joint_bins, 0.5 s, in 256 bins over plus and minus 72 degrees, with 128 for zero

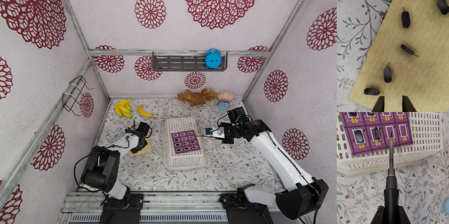R joints 16 74 72 -62 -13 -71, 275 -184 210, 37 33 -87, 93 -4 38, 15. L joints -17 90 49 -39 -19 -56, 293 272 43, 28 25 -93, 64 -77 -1, 22. Camera -126 81 886, 64 -1 -77, -1 -100 1

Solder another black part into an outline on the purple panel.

128 127 128 128 128 128 0 128 128 127 129 128 128 61
